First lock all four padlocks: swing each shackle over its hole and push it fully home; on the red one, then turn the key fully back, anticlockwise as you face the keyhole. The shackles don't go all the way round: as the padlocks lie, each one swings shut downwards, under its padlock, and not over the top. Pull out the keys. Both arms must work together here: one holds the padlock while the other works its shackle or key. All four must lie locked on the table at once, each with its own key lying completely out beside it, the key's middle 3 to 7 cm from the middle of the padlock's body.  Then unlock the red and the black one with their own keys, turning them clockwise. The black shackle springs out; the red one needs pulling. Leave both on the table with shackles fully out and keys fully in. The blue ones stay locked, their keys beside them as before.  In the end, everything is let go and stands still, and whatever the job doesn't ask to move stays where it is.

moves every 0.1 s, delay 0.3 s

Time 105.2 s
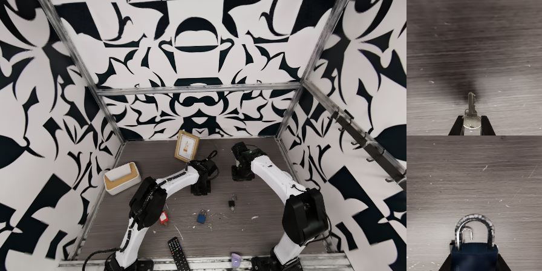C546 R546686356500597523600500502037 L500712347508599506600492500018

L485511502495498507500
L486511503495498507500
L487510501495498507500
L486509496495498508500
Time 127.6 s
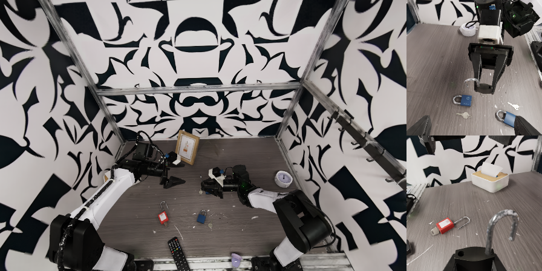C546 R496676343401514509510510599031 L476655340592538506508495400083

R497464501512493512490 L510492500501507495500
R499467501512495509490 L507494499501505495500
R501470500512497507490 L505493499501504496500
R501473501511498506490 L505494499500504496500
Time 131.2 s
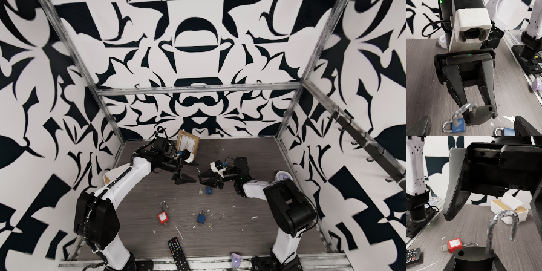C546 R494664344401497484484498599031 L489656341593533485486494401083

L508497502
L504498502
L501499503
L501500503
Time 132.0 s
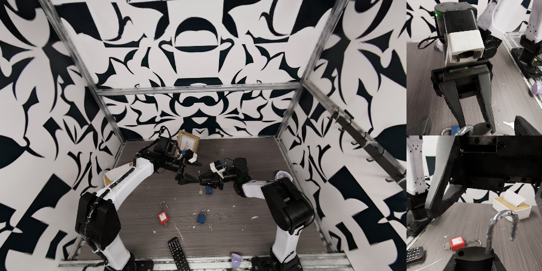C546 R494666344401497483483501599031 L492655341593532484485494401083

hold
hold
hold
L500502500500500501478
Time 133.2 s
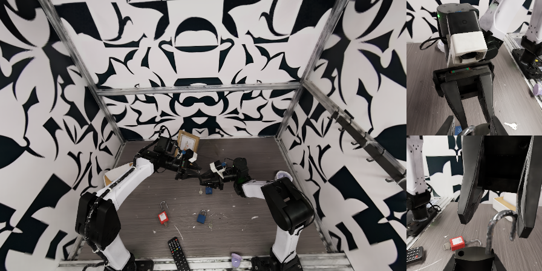C546 R494666344402497483483501599031 L492654341594532485486494401035

R500500502 L496501499500500500495
R500500502 L496501498500501500493
L496501498
L497500498499501500488
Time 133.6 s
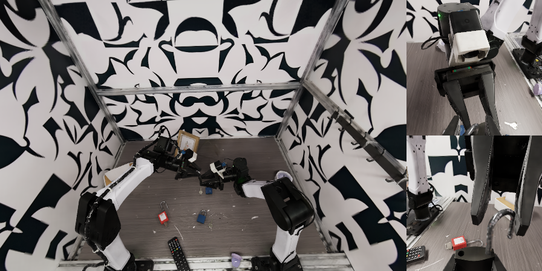C546 R494666344402497482482501598031 L492655342594532485486494401025

L499500499499501500491
L499499499500500500484
L499498500500500500489
L499498500
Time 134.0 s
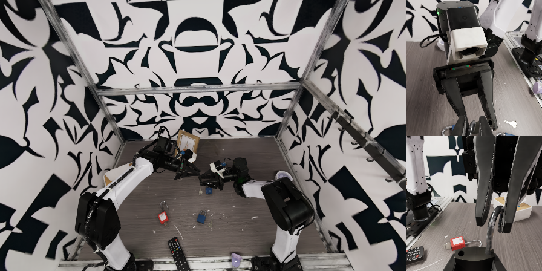C546 R494666344402497483483501599031 L491655341593532485486494401013

L499498500
L499498500
L499498500
L499498500
L499498500
L499498500
L500498500
L499498500
L500498500
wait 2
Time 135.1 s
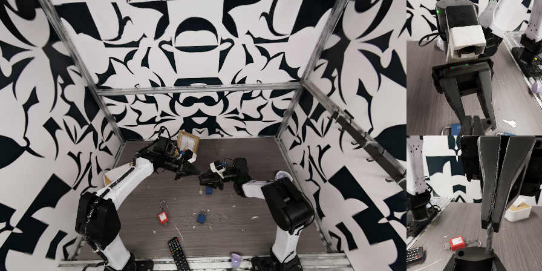C546 R494666344401497483483501599031 L491655341593533484486494401004

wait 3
R500500499494504499490 L500500501494496500497
R499500497487508499490 L500501502488492500497
R499500496481511498490 L499503502482488501497
R498500495478512498490 L498504502479486502497
R497499496478513497490 L498503503479485503497
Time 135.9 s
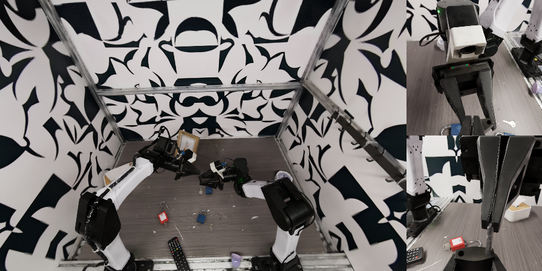C546 R494665344401497487487505599031 L492655341594532485487490401004

R497499497477514497490 L498504503478484505497
R497500499477514496490 L498506504479483506497
R497501499477513495490 L498507504479483507497
R497502500477513494490 L498509504479483508497
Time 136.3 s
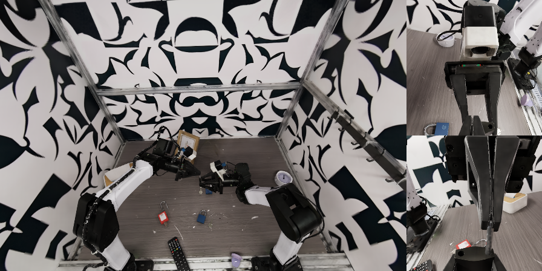C546 R494666342400498498498524597031 L492655341595530487496471404004

R497503500477513493490 L498510504479484509497
R497504499477513492490 L499512503478484510497
R498505499476513492490 L498513501478485511497
R499505499476513491490 L499513500478486512497
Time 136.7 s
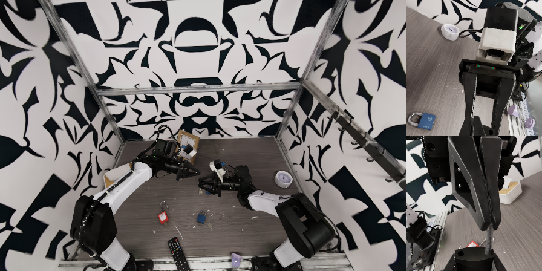C546 R494665341401504511511544589031 L493654342595532493510451413004

R499504500476513490490 L498513500478486513497
R498504500476512489490 L498513501479487514497
R498506501476511488490 L498515501478488514497
R499508501475511487490 L499517500477489514497
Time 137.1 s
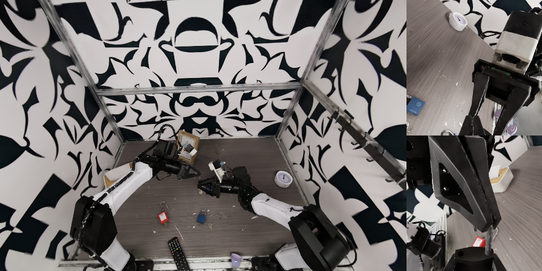C546 R494666339403515520525561575031 L493656343592538496524435428004

R499510499474510486490 L500519499477490515497
R500509497474510486490 L500518497477491515497
R500509496474509485490 L499518496477491516497
R501509495474508485490 L499517494477493516497
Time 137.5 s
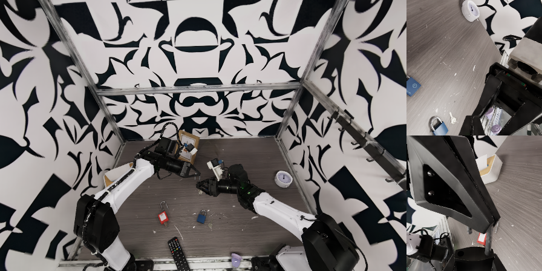C546 R493666338407529524538572558031 L494656344588547497538425446004

R501509495474508484490 L499517493477493516497
R500510494474507484490 L498519492477494517497
R500513494473506483490 L498521491476495518497
R501512496479505487490 L498519491483497514497
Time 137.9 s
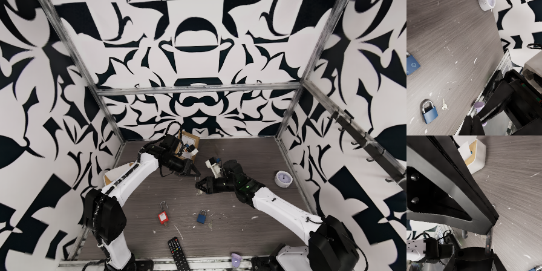C546 R494666337415547523552577536031 L495658345582557491552420469004

R501511496486503491490 L498516492489498510497
R501509496491502495490 L498513492494499507497
R500508498494502496490 L498510495497500505497
R500507500495502497490 L499509496498500504497
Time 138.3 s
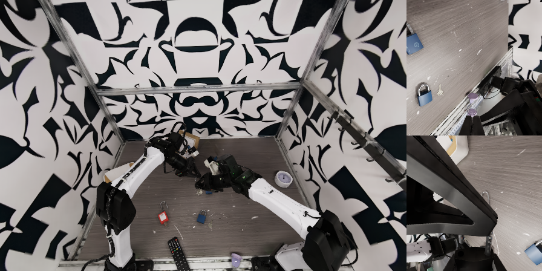C546 R494667336421559516561576521031 L495660345576563483561422485004

R500507500495502497490 L499509497499501504497
R501507501496502497490 L499508498499501503497
R501506502497502497490 L499507499
R501504502498502498490 L499505499
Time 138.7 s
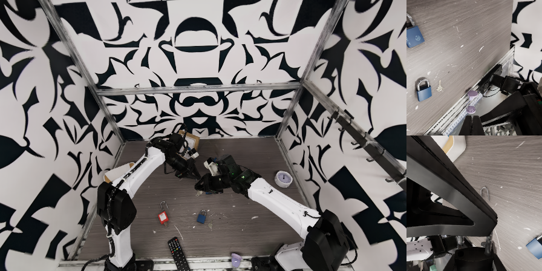C546 R493667335422561514562576519031 L495661344575564482563423488004

R501502502 L499503499
hold
hold
hold
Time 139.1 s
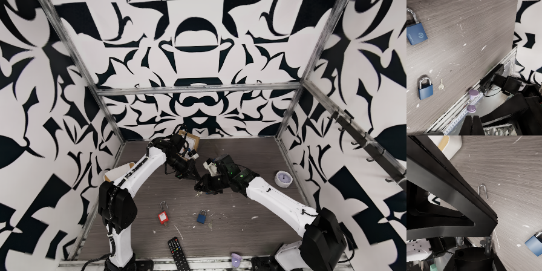C546 R493669335423563513564575516031 L495663344573565481565424490004

R501500502
R501500502
R501499502
R501499502
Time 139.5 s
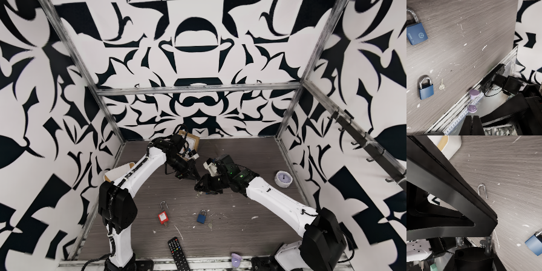C546 R493669335423563513564575516031 L495663344573566481565425489004

R501499502
R501499502
R501498504 L499500497501500502497
R501498507500501499490 L499500494
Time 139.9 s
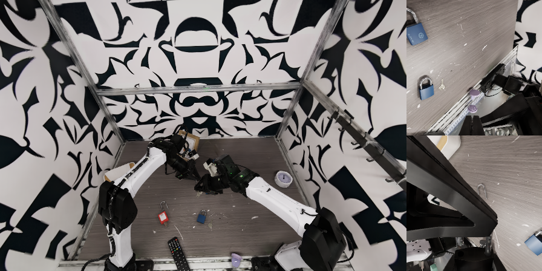C546 R493669335424563513565575516031 L495663344573565481565424489004

R500497510501501498490 L499501492501499503497
R500494513 L499498491501498504497
R500491514503501499490 L499495490502498504497
R500489515504501499490 L499492491502498504497
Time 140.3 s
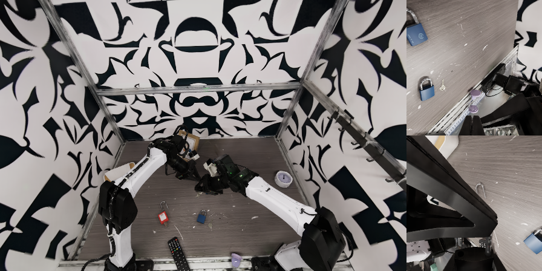C546 R493670334425565512566574514031 L495665343573565480564424488004

R500490515504502500490 L499493491501499504497
R500490515505502500490 L499494491500499504497
R500490514505503500490 L499495490499499504497
R500490515505503500490 L499494490499499504497
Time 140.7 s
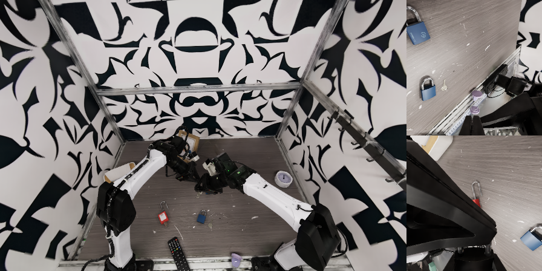C546 R493671335427568509569571514031 L495665343572567482566426488004

R500490515506504500490 L499494490499499505497
R499490515506504501490 L499494490499499505497
R499489515506504501490 L498493490499499505497
R498489515506504501490 L498492490499499505497
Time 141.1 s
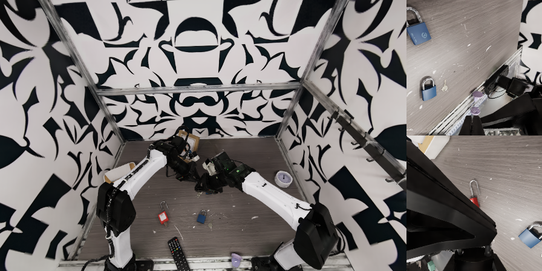C546 R494671335429570508570570513031 L496665343571568482567427488004

R498488515506503501490 L497492490499499505497
R498488515506503501490 L497492490498499505497
R498488514505503501490 L497493490498499506497
R498489512505503501490 L497493490498498506497
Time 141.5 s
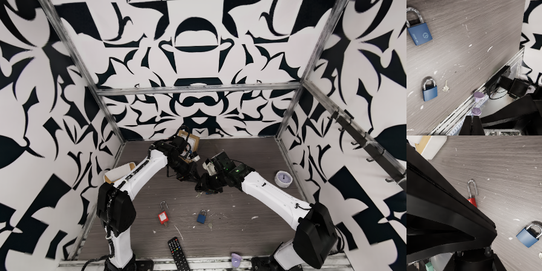C546 R494671335430571509571569513031 L496666343570569483568428487004

R498490511504502502490 L497495489497498503497
R499493510504502503490 L498498487496499501497
R500495511503502504490 L499500486495500500497
R500496512503502504490 L499502485494500499497
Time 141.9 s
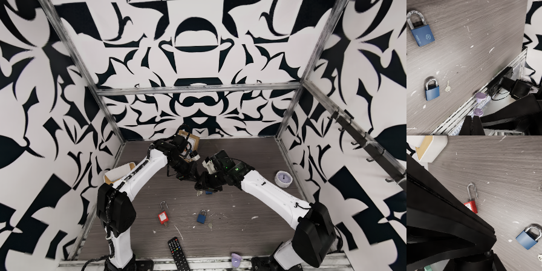C546 R494670337431571511572568514031 L496664343569571485570430486004

R500496512503502505490 L499502485494501499497
R500495512503502506490 L499502485494501498497
R501496513504502506490 L499502486493502498497
R501496513504502507490 L499503485493502498497
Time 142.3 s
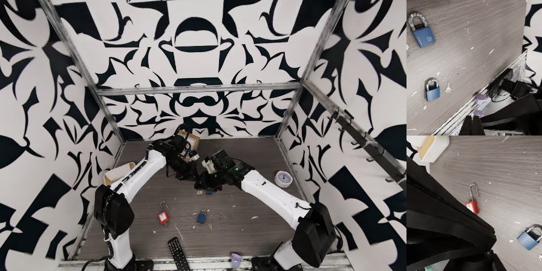C546 R493669336430571510571569514031 L495664342569571487570430485004

R501497509504502506490 L499502491493502499497
R501497505505502504490 L499500494493502499497
R501497503505503504490 L500499496493502499497
R502498500504503502490 L501499498493502499497
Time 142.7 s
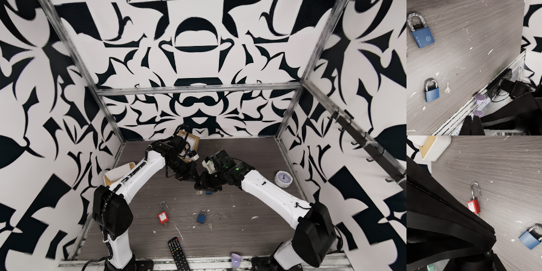C546 R493669336429570509570570514031 L495664342570571488569429485004

R503500496503502501490 L502500500492501499497
R503502493503501500490 L502501502492500499497
R503503491 L501501502492499499497
R503505488 L501502502492498499497
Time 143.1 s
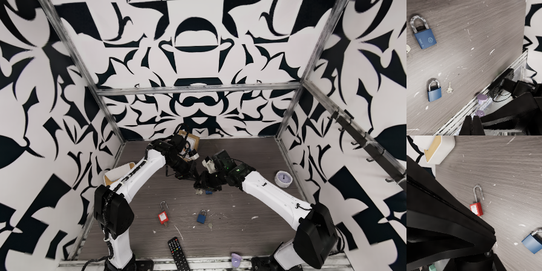C546 R493669337427568511568572513031 L495663343569572487570430483004

R502505486502498499490 L501502503492498499497
R502506487502497498490 L502503503492498499497
R502506487502497498490 L501503504492497498497
R502507487502496498490 L501504503492497498497
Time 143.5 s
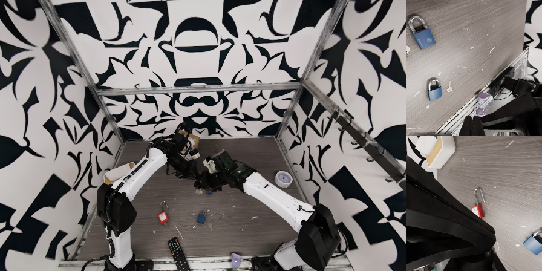C546 R493668337427567515568572511031 L496662343568572485570431481004

R502507487502496498490 L501504503492497498497
R502507487502495498490 L501503503492496498497
R502507487502495498490 L501503503492496498497
R502506487502495498490 L501502503493496498497
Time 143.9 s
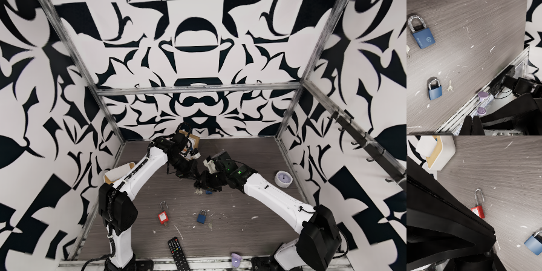C546 R493668337427567515568572510031 L496662343567572485570431481004

R501504488502494498490 L500501503494497498497
R500503489502494499490 L499499504496497499497
R499503489501494499490 L498499504497497499497
R499503490501494499490 L498499504498497499497
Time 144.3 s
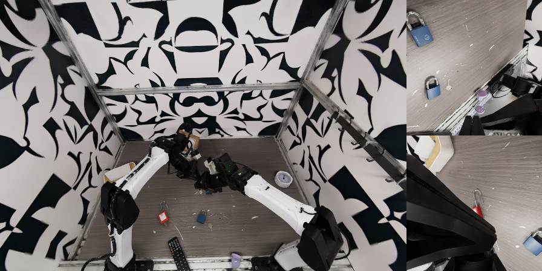C546 R494669337428567517569572510031 L496663343568571482569430483004

R499503491500494499490 L497500504
R500504493499495499490 L498500504
R500504493499496499490 L498500504
R500504493498497499490 L498500504
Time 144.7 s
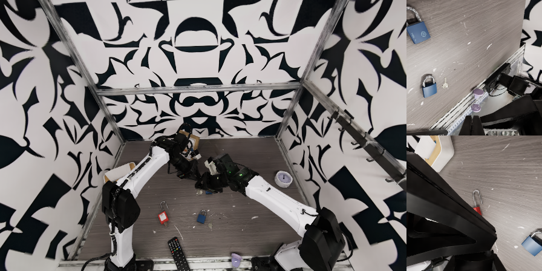C546 R494668337428567518569572512031 L497663343568570480569429486004

R500504493498497499490 L498501504
R500504493498497499490 L498501504
R500504493497497499490 L498501504
R500504493497498499490 L498501504
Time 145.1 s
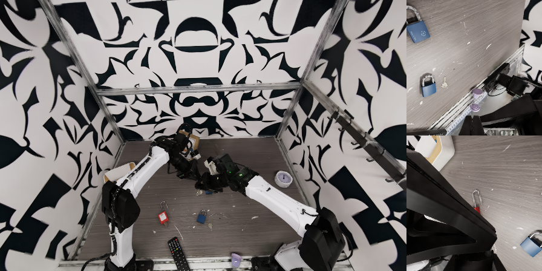C546 R494668337428567518569571514031 L497663343569570480569429487004

R500504493497498499490 L498501504
R500504493497498499490 L498501504
R500504493497498499490 L498501504
R500503496497498499490 L498501501502499500514
R500502500497498499490 L498502498502499500513
R500502500496499499490 L496500499503500500525
R497499502495501501490 L499494499507503500515
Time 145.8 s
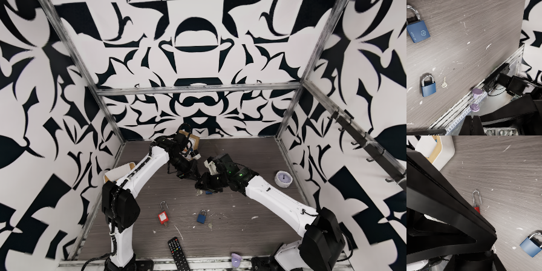C546 R494668337428567518569571515031 L496663343569570480569428488005

R495496504495503503490 L495486502509504500509
R493494506496503504490 L494480502510505499500
R493493506497503506490 L491472498515504496500
R494493506497503508490 L486470494518503494500
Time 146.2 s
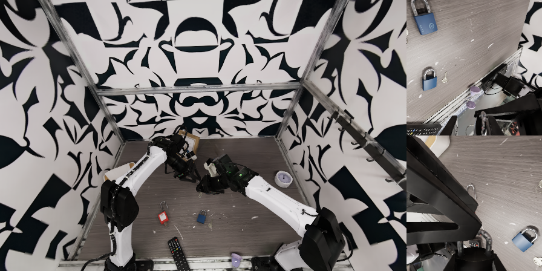C546 R495670335430570515571567519031 L493664344569569479571429499031

R494492505498501514490 L489476486519503487500
R494492504498499521490 L494479483522504480500
R494490501498497526490 L503488483523505474500
R491484502500496529490 L511493487524505471500
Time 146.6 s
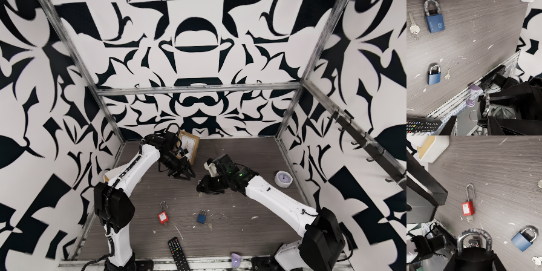C546 R496671335430569515571568519031 L486660344570569483570429501031

R488478502501495531490 L515494490525505469500
R487475502502494532490 L516492492525504468500
R488474502502493532490 L516488492526503467500
R490473501503492532490 L515486492526502467500
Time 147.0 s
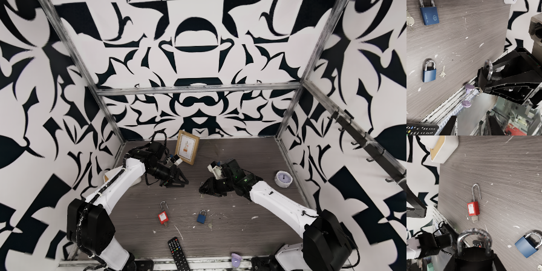C546 R498675335420558513559578519031 L479661336582557491557418500031

R491473500503491531490 L517484492525502469500
R492475500502491528490 L517481495525502471500
R492479500501492524490 L518477497524503475500
R494482500500493518490 L516474498523504480500
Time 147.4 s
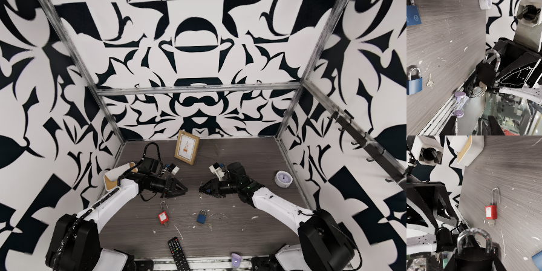C546 R497674335406534511535591523031 L478668329595533501533406497031

R496483499500494515490 L515473496523504482500
R497485499500494514490 L514473493523504483500
R498490499499495514490 L513478490522503484500
R499494498498495513490 L513480489520503484500
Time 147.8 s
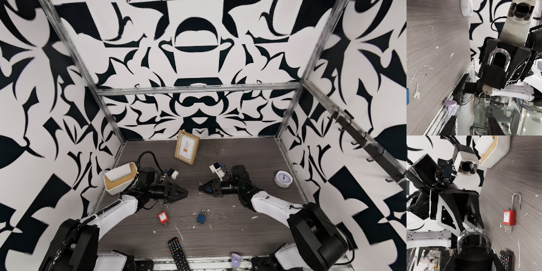C546 R495672335402519507520594526031 L479669329598518505519402495031

R500494498498495512490 L513481490520503485500
R500490498499496510490 L512478490520503488500
R500490499499496507490 L511475490521504491500
R500492498498497505490 L510474490520504493500
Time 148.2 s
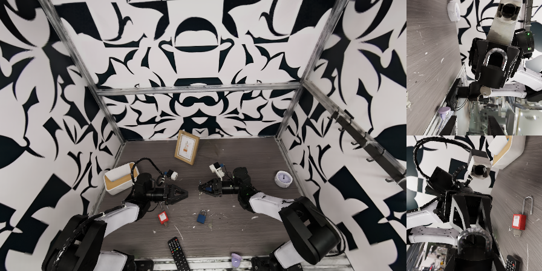C546 R494671335400509505510596528031 L479670329599507509508401493031

R501497499497497503490 L510479490518503494500
R501499500496498502490 L510483490517503495500
R500501500496499501490 L509485490516503496500
R500500500497499501490 L507489492514502497500
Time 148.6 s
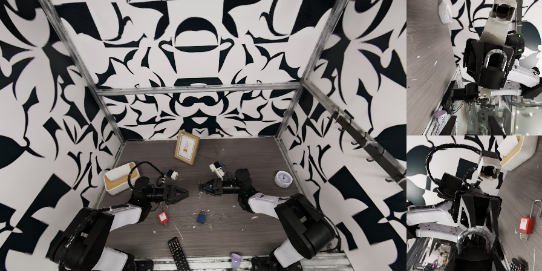C546 R494668335400503503504595530031 L479668329600501509502401489031

L503491497512500498500
L502492499510499498500
L501492500508499498500
L500494500505499499500
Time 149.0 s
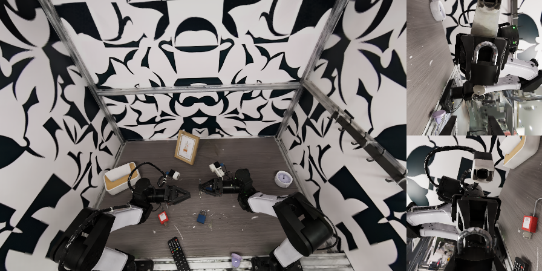C546 R494668335400501501502596527031 L481666326600499505500402483031

L500495500503500499500
L500497500
hold
hold
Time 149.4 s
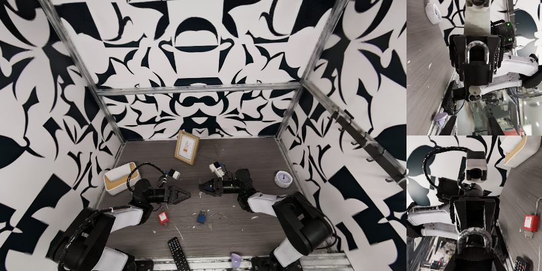C546 R494668335400501501501596527031 L481665325600497505498403476031

hold
hold
L508501500
L515501501
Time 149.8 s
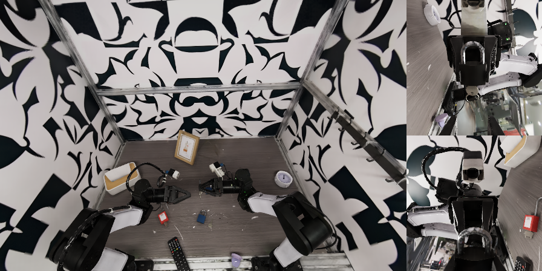C546 R494668335400501501501596527031 L481664325600497505498403474031

L514501501
L514501505
L514501508
L516501508498498501500
L512501508
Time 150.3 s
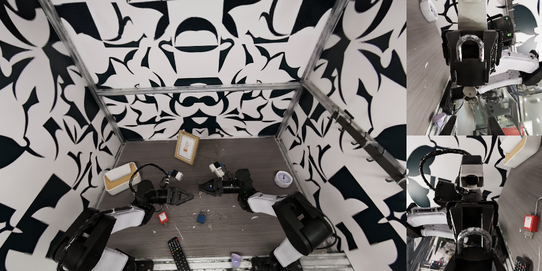C546 R494668335400501501501596527031 L485664323600497503497403474031

L509502508
L509504508
L511504507
L509504507
